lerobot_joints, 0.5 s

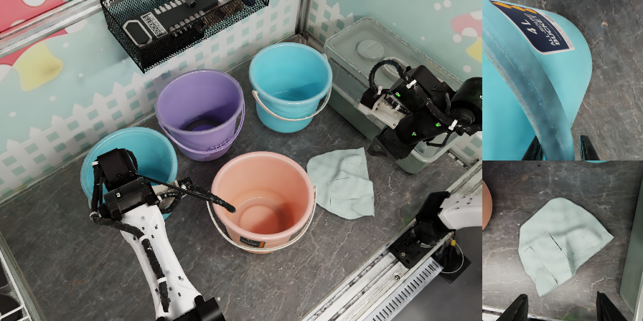R joints 12 58 70 -78 0 3, 201 -263 226, 41 8 -91, 17 -98 -1, 50. L joints -9 103 95 -58 3 93, 424 231 167, 40 -11 -91, -89 18 -42, 23. Camera 7 286 962, 41 -32 -86, -62 -79 0
{"right_j1.pos": 12.3, "right_j2.pos": 57.7, "right_j3.pos": 70.3, "right_j4.pos": -78.3, "right_j5.pos": 0.4, "right_j6.pos": 2.6, "right_grip.pos": 54, "left_j1.pos": -9.4, "left_j2.pos": 103.1, "left_j3.pos": 94.7, "left_j4.pos": -57.5, "left_j5.pos": 2.9, "left_j6.pos": 93.2, "left_grip.pos": 25}

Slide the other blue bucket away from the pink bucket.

{"right_j1.pos": 12.3, "right_j2.pos": 57.7, "right_j3.pos": 70.3, "right_j4.pos": -78.3, "right_j5.pos": 0.4, "right_j6.pos": 2.6, "right_grip.pos": 54, "left_j1.pos": -9.4, "left_j2.pos": 103.5, "left_j3.pos": 95.7, "left_j4.pos": -57.7, "left_j5.pos": 1.1, "left_j6.pos": 93.5, "left_grip.pos": 45}
